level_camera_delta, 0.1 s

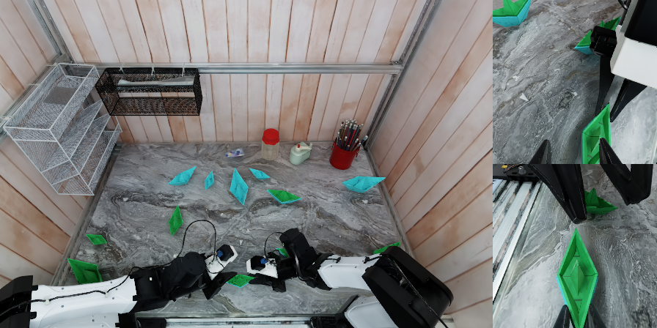R 14 856 274, -85 53 -7, -8 0 100, 17. L -55 795 283, 70 57 43, 52 1 -86, 36. Camera 901, 0 76 65, 100 1 0

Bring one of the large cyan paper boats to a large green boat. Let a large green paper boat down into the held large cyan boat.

R501510499501500501498 L486491562500461505501
